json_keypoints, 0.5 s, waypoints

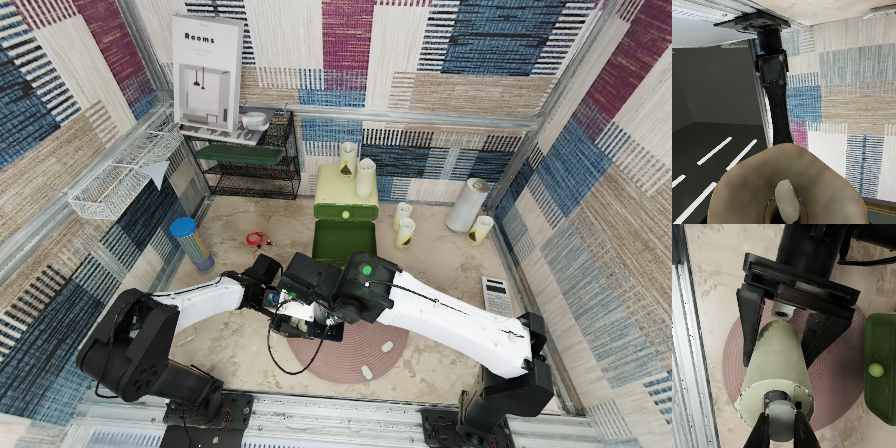R 144 51 254, 26 27 -93, 97 -7 25, 16. L 161 65 164, -33 -94 -7, 93 -34 13, 52. Camera -99 6 817, 66 3 -75, 7 -100 1
{"right": {"points": [113.3, 18.2, 365.7, 126.4, 52.2, 249.9, 161.5, 49.7, 258.9]}, "left": {"points": [200.1, 177.8, 172.2, 193.9, 52.8, 168.4, 127.2, 76.8, 159.0]}}

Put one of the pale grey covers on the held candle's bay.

{"right": {"points": [112.2, 17.0, 365.8, 132.3, 48.4, 251.3, 151.7, 47.1, 256.1]}, "left": {"points": [200.8, 178.2, 172.4, 175.7, 60.0, 165.5, 146.9, 70.4, 161.0]}}
